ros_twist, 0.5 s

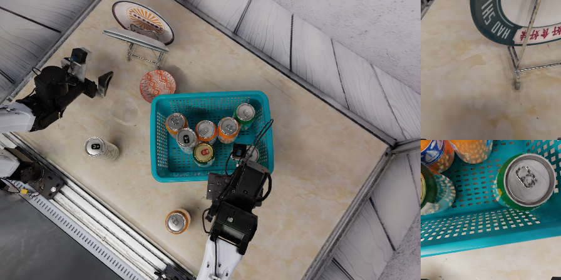R 342 -216 182, 34 17 -93, 50 -87 2, 80. L 382 336 85, 87 13 -48, 11 -99 -6, 88. Camera 277 -188 960, 15 11 -98, 59 -81 0

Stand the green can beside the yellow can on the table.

right_twist: {linear: {x: 0.059, y: -0.024, z: -0.001}, angular: {x: 0.02, y: -0.03, z: 0.01}}
right_gripper: {position: 0.079}
left_twist: {linear: {x: 0.000, y: 0.000, z: 0.000}, angular: {x: 0.00, y: 0.00, z: 0.00}}
left_gripper: {position: 0.088}
